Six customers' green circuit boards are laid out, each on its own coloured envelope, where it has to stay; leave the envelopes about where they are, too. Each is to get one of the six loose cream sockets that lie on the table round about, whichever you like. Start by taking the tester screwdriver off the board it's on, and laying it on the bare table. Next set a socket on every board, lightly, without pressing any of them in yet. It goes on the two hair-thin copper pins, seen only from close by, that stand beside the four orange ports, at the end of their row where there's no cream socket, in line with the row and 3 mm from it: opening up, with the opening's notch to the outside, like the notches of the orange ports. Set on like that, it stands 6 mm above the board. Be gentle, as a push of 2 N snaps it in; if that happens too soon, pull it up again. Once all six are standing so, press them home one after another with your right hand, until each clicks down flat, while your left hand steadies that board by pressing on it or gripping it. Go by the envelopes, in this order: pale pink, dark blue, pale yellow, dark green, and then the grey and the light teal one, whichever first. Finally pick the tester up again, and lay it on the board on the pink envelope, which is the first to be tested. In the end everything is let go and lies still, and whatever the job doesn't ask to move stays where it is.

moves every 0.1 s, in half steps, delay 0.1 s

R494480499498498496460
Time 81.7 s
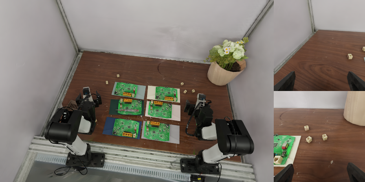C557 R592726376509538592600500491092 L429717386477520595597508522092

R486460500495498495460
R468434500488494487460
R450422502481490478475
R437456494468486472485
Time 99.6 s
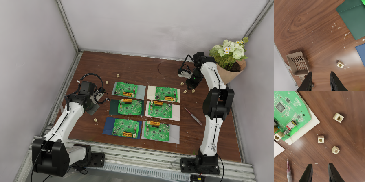C557 R588722399499600501568500573028 L437715359490594534576529442033

R488542530493494495500 L510504452455530497500
R487550524495494495500 L512506448453534498500
R491534507495496495500 L512530446455532495500
R493514507499496494500 L510546446459528495500
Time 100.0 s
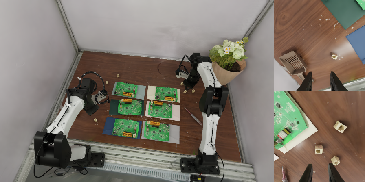C557 R587729403499600498567502574028 L438716355494598519568518429033

R495504507 L508552453465524494500
R495502505 L505540461473516495500
R495502505 L504536467479512495500
R495502505 L503534473483508496500
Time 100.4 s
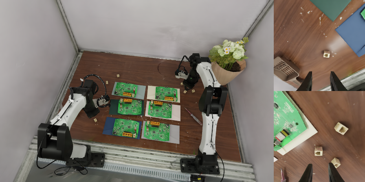C557 R587729403500600497567502574028 L439722351496600506559507420033

R495502505 L501536476485506496500
R499502504 L502534480487504496500
L502528484489504495500
R502498502 L502526486489504495500
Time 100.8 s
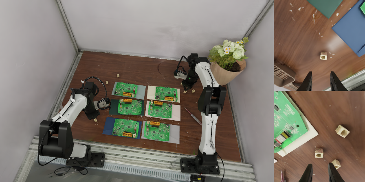C557 R586730403502600497566501575028 L439726349497600502557503418033

L502526484490502497500
L502526482490502497500
L502522482490502497500
L502514484492502497500
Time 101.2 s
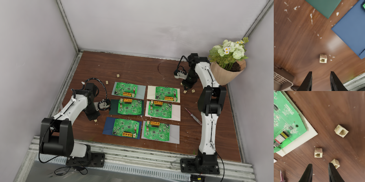C557 R586730403502600498566500575028 L439729349497600501556502417033

L502510484492500497500
L502508482492500497500
L502508482492500497500
L502508482490500497500
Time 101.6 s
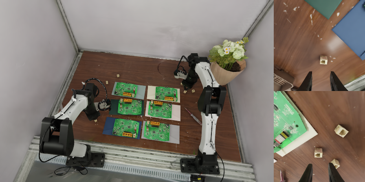C557 R586730403502600498566500575028 L439730349498600501555502417033

L502506484492500497500
L500504486494500499500
L499502490
L499500492
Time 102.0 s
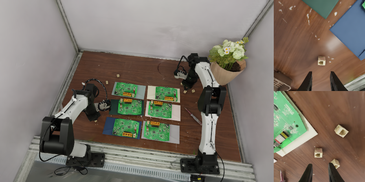C557 R586730403502600498566500575028 L440731348499600499555500417033

L500498496
hold
hold
hold
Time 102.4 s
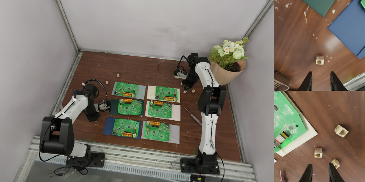C557 R586730403502600498566500575028 L440731347499600498555499417033

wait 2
R500512498500504502506 L499512504500504500500
R497522494500506502506 L499524506500508500500
R497526492500506500500 L499528508500510500500
R495522495 L499530508502508500500
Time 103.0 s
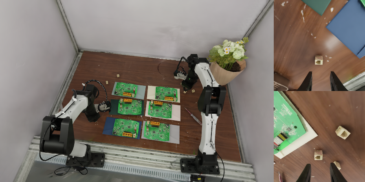C557 R586734402502600495566502575033 L439733346499600496553497415033

R498508502504504501500 L499526512504506500500
R499504504506504501500 L499524512
R498506502504504501500 L499524510
R498508498 L499524510
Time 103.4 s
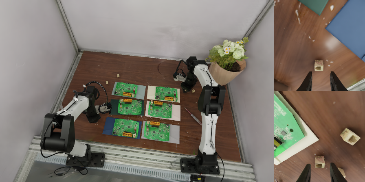C557 R586737402502600496567502574033 L439736347499600496551497414033

R498504500 L499524510
R498502498 L499520510
R498496500 L499514508
R498492498 L499508508
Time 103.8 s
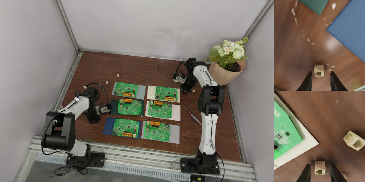C557 R586739402502600496567501574033 L439738347499600496551498414033

R498492498 L499506506
R498492496 L499506506
R498490496 L499506504
R498490496 L500506504
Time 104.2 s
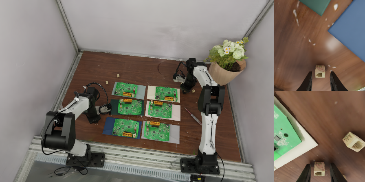C557 R586740402502600496567501574033 L439739348499600497551498414033

R498486500
R498484502
R498484502
R498488502
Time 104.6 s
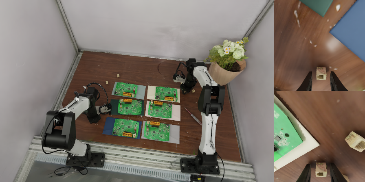C557 R586739402501600497568501573033 L439739348499600498551499414033

R500492500
hold
hold
hold
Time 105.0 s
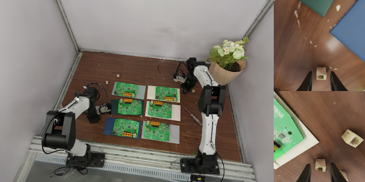C557 R586738402501600498568501573033 L439739348499600498551499414033

hold
hold
R500502500500500500479 L500500498500500500479
R500502500500500500479 L500500498500500500479
R500502500500500500488 L500498500500500500489
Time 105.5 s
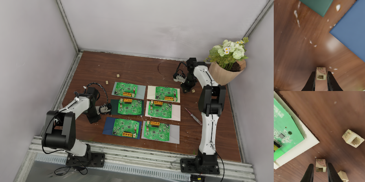C557 R586738402501600498568501573015 L439739348499600497551498414015

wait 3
R500488500 L502476504502498500500
R498474500 L503456508502494500500
R496454500502498500500 L508418515502484500500
R494434501 L513388523504476500500
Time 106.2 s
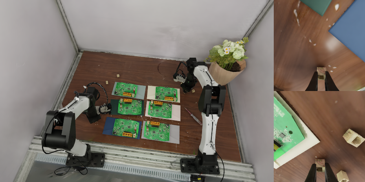C557 R586737402501600497568501573015 L439736349499600497553498415015

R483416496504492500500 L519398524502464500500
R470406490504486500500 L522424515498454500500
R449422476500476500500 L523462509492446501500
R432444470498468498500 L524482513492442501500
